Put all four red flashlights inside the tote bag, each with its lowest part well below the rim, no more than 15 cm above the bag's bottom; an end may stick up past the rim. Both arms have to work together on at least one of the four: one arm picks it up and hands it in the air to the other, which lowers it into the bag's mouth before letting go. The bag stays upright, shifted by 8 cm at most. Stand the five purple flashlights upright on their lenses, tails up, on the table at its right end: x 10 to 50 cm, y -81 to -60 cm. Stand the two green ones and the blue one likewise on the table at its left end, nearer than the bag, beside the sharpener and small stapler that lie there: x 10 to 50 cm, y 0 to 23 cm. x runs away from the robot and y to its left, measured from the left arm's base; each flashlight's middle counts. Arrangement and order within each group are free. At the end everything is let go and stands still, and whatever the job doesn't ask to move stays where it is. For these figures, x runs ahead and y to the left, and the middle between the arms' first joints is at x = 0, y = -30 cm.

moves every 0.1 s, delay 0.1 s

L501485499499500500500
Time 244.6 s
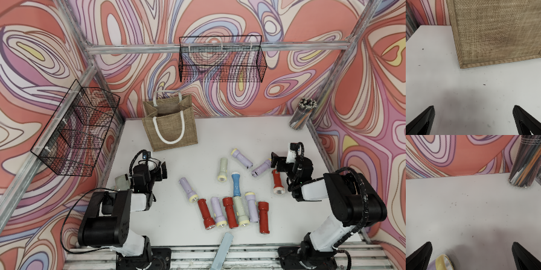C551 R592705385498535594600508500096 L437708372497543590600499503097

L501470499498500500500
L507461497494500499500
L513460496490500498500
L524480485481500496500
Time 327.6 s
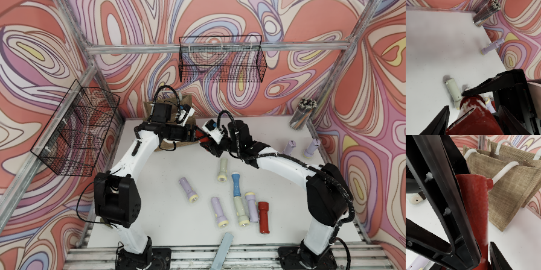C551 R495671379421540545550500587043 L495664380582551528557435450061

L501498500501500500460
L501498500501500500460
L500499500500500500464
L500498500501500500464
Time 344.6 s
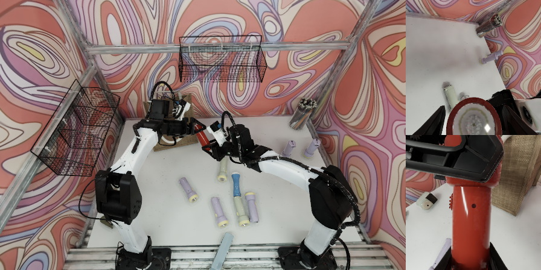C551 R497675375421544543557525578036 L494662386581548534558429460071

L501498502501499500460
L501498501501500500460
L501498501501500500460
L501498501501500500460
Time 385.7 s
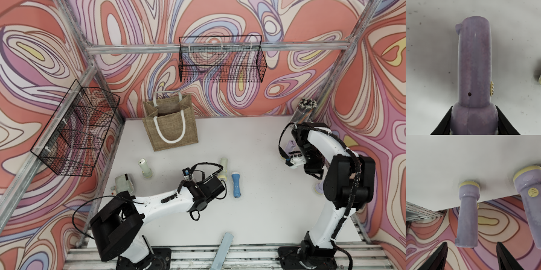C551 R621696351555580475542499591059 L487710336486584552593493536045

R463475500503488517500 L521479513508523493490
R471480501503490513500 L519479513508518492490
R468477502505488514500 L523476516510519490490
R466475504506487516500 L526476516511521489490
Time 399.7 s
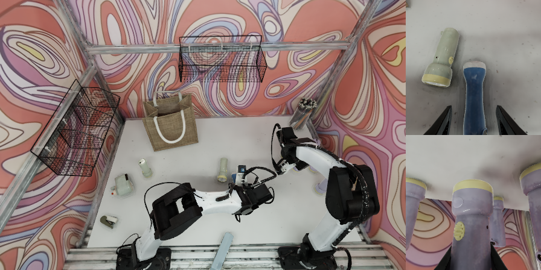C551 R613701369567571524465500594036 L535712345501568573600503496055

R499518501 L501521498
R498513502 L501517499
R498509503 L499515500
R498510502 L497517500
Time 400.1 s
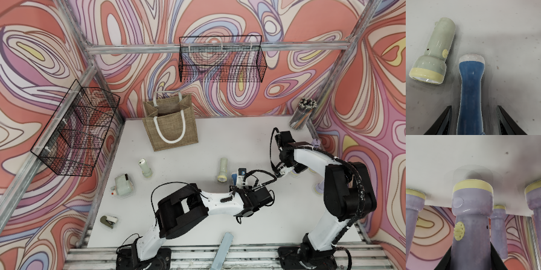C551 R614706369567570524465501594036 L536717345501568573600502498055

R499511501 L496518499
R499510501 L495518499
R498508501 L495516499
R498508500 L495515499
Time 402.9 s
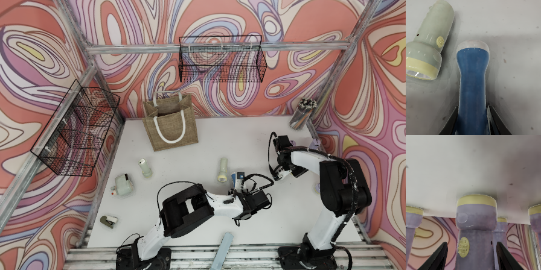C551 R613714368567571523466502594059 L535724345500568574600502498033

R487466499504503501500 L501471499
R480460498506508503500 L501457498498502501490
R478462497508512505500 L501443499498503500490
R482471492507514505500 L502436500498504498490
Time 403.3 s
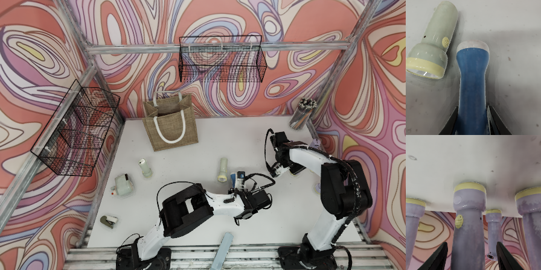C551 R608706370566571524468498595059 L533721344496569572600508498033

R483482488505516507500 L496434500495506500490
R482488488505518508500 L488439499492509504490
R482492491505517508500 L484448500491509506490
R477497491505519509500 L475455500489511509490
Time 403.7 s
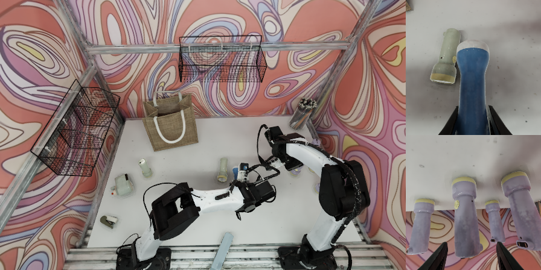C551 R602699369564574521482488598059 L533706344498573569599511492033

R474502490505521510500 L470459499487513511490
R470503491506523511500 L464465498485516512490
R468503491507524512500 L461467498484517512490
R467503491507525512500 L460472498484517511490
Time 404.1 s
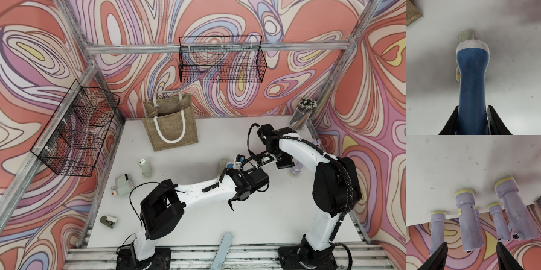C551 R593698368559579516501479598059 L523698345493581559595523480033

R467504491507525512500 L460475497484518511490
R466505492507526512500 L460479496484519511490
R466506491507526512500 L460481496484519511490
R465506492507526513500 L459482497484519511490
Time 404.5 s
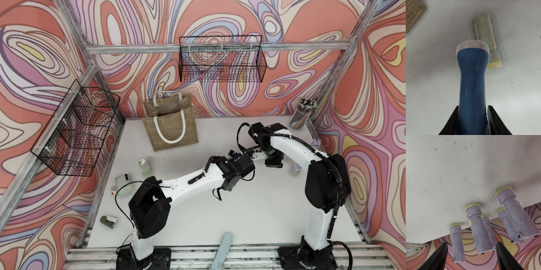C551 R582698367552584511526472592059 L510694346487588545587532463033

R465506492507526513500 L458484497484519511490
R464506494507526513505 L457484497484519510490
R463506494507526512505 L457484497485519510490
R462506495507526512500 L456484496485519510490
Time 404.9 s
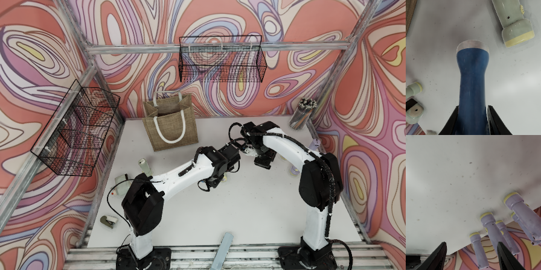C551 R571699366543590508549469581063 L496694347478592531575537444033

R462506495508526512500 L455485496485519510490
R462506496508526513500 L454487496484518510490
R462506496508526513500 L453488495484518510490
R473506499506519509500 L468488494489514506490
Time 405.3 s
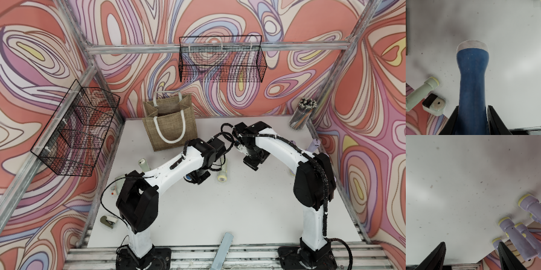C551 R559700365534594507570469565064 L481693349469593520560535428033

R472506501506519509500 L468489494489515507490
R469506502507520510500 L463490494489515508490
R473505504506516509500 L468490495491512507490
R469506504507517510500 L461491496490512509490
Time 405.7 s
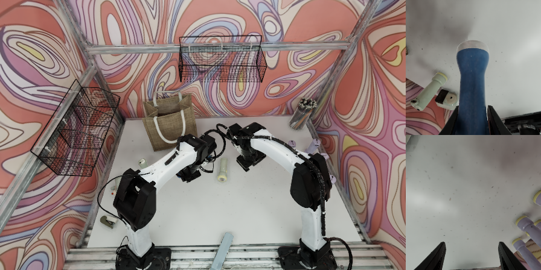C551 R551701364528596507582472550064 L472692349462592512548530417033

R466506505508519511500 L459491495489514510490
R472506506507516509500 L466492495491511508490
R468506506508517510500 L461493494490512510490
R465507506509520511500 L459493495488514511490
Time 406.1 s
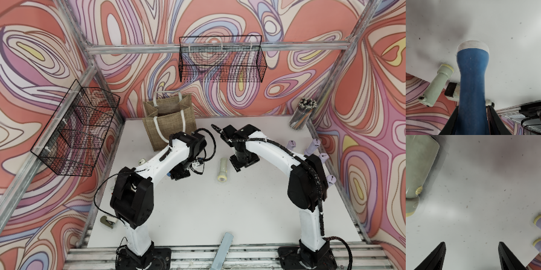C551 R544701363522597509590476536064 L461692350455589507536526410033

R471506507508516510500 L466494494490512508490
R467507506508517511500 L462494495489512510490
R465507507509519511500 L460495495488514511490
R472507507507516509500 L467495495490511509490
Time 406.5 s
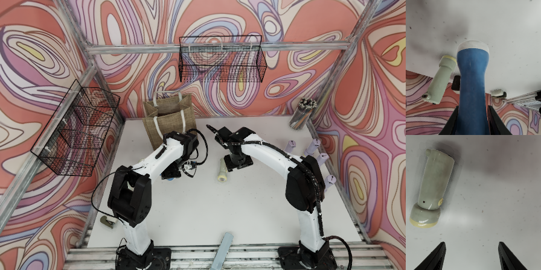C551 R536702363516598513596482520064 L451693351446584503524519405033

R471509506507516509500 L467496496491511509490
R473508507508516510500 L470496498491511508490
R476507508507515509500 L473498497492510507490
R477509506506513508500 L475498498493509507490
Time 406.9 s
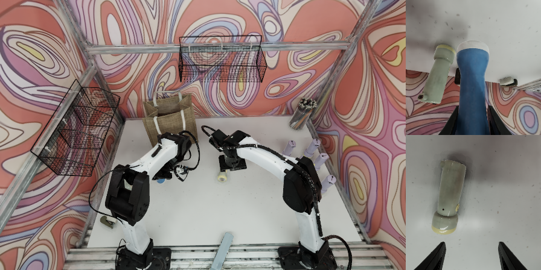C551 R529703363511598517599488505064 L442693351439579500513510401033

R481512505505512507500 L478499498494509506490
R483513505505511506500 L481500498495508506490
R487513504503508504500 L485499498497506504490
R489513504503507503500 L487499498498505503490
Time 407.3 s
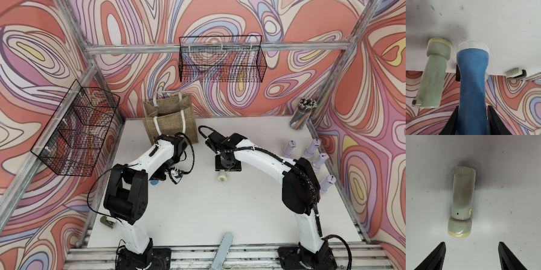C551 R524704363507598521600494494064 L436695351433575499505504400033

R490513504503506503500 L489499498498504503490
R491514504503506503500 L488500498497503503490
R492513504503505502500 L490500498498503503490
R493513505503505502500 L491502497497503502490
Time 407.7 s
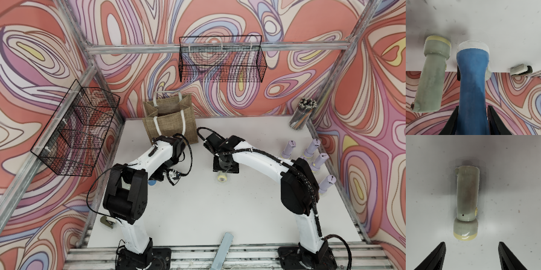C551 R522706363506597522599497488064 L434695352431572500501502400033

R494513505503504502500 L492505496497502502490
R496513505502503501500 L493504496498501502490
R497510505 L494502496
R497508505 L495501495
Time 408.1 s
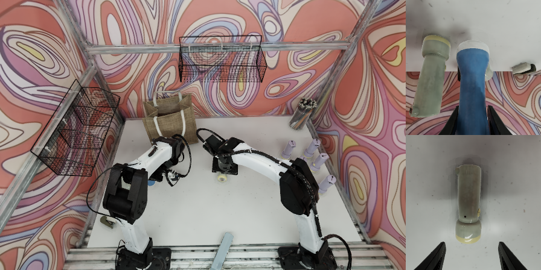C551 R521708363505597523599499485064 L433697352430571501499500400033

R497508505 L496500495
R498508504 L496500495
R498508504 L496500495
R499507503 L497499496
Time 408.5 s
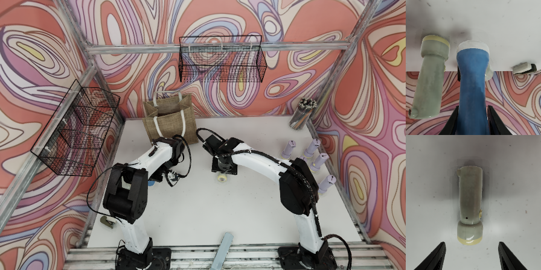C551 R520708363504597523599500484064 L432697352429571500499500400033

R499505502 L497498497
R500502502 L499498499
L499498499
L500497500
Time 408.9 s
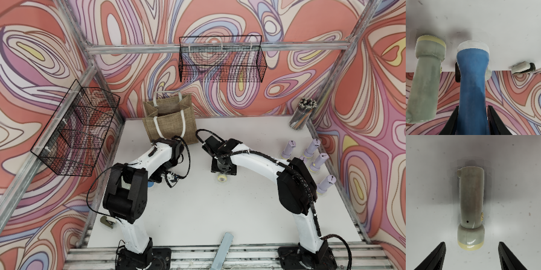C551 R520710364504597524599499484064 L431697351429570499499498400033

L500497500
L500497500
L500497500
L500498500
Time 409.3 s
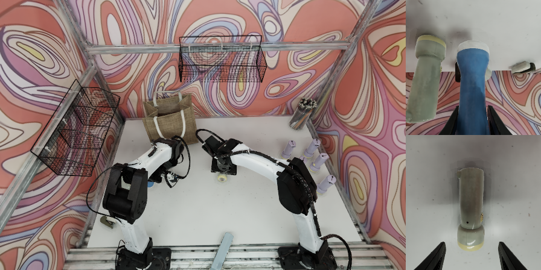C551 R520710364505597524599499484064 L431697351429570500499499400033

hold
hold
hold
R498503495 L500510499
R496506491500501500500 L500521499
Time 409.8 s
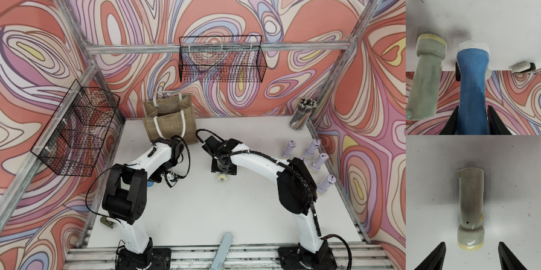C551 R520710364505597524599499484064 L431697351429571500499499400033

R496518491 L500526500
R497526494 L501527503
R498531499 L502522505
R497533502 L502520504
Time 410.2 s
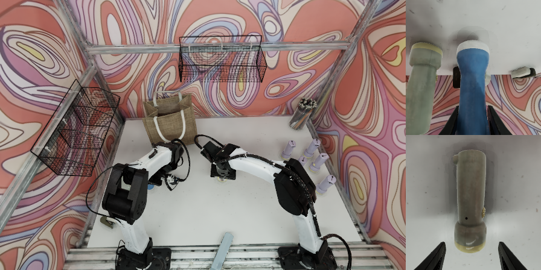C551 R520716360506597523599497484064 L431702350429571500499500400033

R496526504502501502500 L502515503
R495517504502501502500 L501512503
R495506505503501503500 L501510502
R496501504502501502500 L501510501
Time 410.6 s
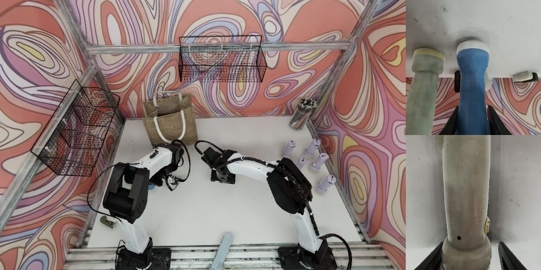C551 R520724360506597523599497483064 L431704350430571501499501400033

R498500502 L501510500
R498499502 L501510500
R498499501 L500508500
R499499502 L500504500
